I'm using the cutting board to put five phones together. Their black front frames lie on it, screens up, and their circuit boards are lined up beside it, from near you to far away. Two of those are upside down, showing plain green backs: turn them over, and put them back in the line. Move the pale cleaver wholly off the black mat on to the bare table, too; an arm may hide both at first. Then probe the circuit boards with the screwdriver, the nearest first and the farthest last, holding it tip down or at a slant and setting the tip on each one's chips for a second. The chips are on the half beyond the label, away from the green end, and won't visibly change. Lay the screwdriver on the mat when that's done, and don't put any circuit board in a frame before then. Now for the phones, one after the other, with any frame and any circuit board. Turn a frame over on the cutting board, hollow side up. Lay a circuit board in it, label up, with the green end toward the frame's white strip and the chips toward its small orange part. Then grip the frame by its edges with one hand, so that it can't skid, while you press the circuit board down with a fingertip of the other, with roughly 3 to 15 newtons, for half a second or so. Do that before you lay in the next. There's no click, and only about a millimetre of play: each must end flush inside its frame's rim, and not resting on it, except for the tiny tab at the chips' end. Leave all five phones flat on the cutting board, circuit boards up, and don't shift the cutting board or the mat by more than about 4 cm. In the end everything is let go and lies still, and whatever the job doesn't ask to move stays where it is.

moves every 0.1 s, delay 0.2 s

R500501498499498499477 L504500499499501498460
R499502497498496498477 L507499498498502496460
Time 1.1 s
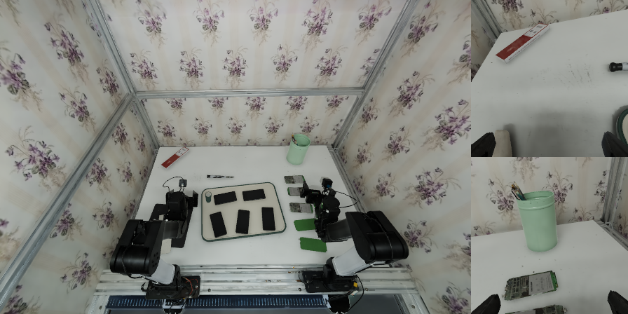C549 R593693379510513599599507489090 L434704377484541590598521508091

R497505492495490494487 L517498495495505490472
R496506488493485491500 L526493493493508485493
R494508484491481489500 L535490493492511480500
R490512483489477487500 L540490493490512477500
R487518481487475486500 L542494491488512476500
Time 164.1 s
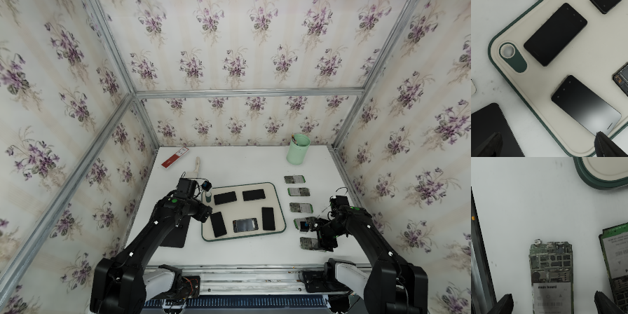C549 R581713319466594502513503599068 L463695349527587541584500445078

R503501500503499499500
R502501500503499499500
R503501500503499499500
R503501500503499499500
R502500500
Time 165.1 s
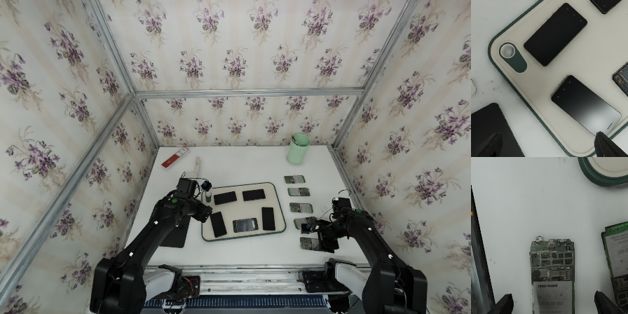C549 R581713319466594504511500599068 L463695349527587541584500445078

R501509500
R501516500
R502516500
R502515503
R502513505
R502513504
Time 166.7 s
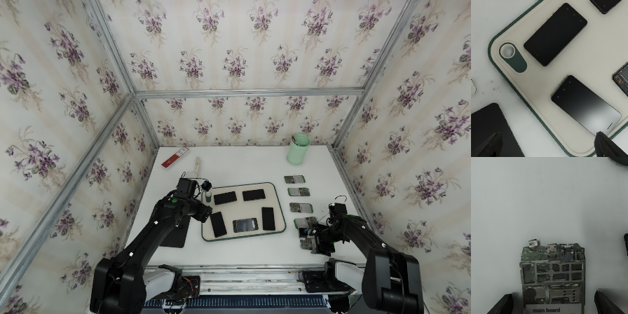C549 R582724319466594505511499599068 L463695349527587541584500445078

hold
hold
R500501499499501500495
R500501499499501500495
R500501500499501500492
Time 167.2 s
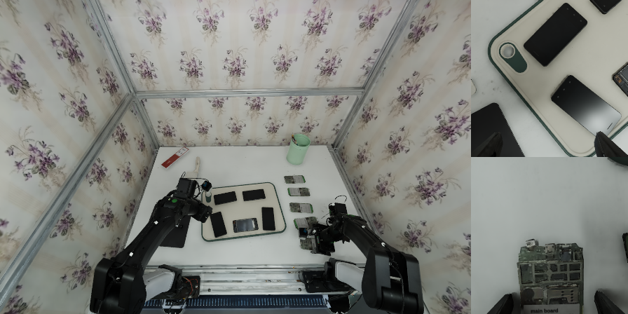C549 R582724319466594505512499599066 L463695349527587541584500445078

R501501501500501500492
R501501501500501499492
R501501501500501499492
R501501501500501499492
R501501501500500499492
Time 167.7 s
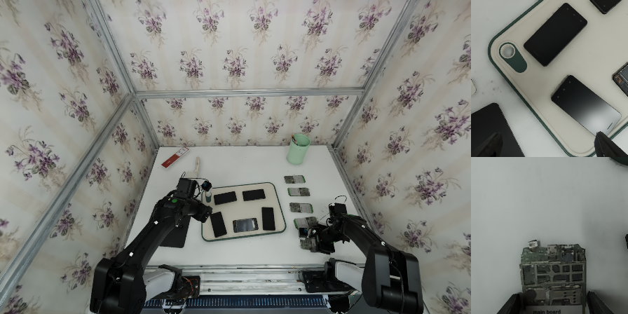C549 R581724319465594504512500599052 L463695349527587541584500445078

R501501501500500499492
R501501501500500499495
R502501501500500499495
R502501501500500499506
hold
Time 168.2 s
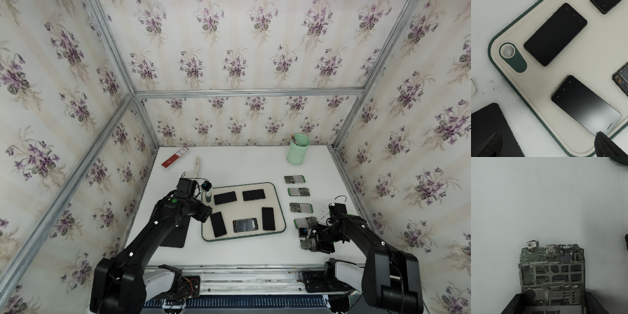C549 R581724319465594504512500599050 L463695349527587541584500445078

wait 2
R501493501
R501486501
R501467501
R501449501
R495449500
R489460494
R473479491494498502500
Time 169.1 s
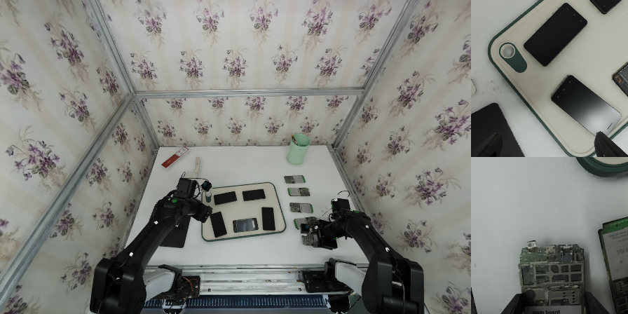C549 R583715322467594508512496599050 L463695349527587541584500445078

R463489496494497502500
R465492501497499501500
R465493510499502501500
R463493516501503501500
R457493520502501502500
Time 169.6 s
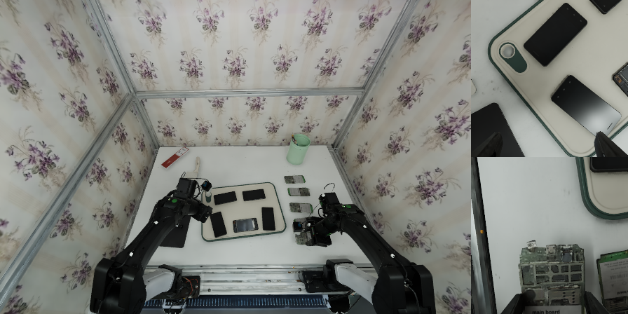C549 R571710321467594500504501600050 L463695349527587541584500445078

R469492518502503502500
R468492520503503502500
R464492520503502502500
R454492520503499502500
R452492521503499503500
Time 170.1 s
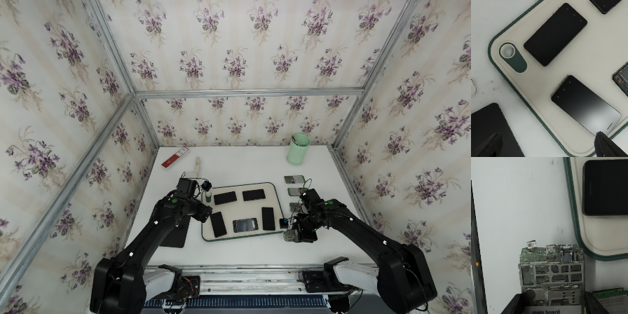C549 R558710325468595498501503600050 L463695349527587541584500445078

R451491522504500503500
R451492522504500503500
R464491517503500503500
R464492517503500503500
R461491517503499503500
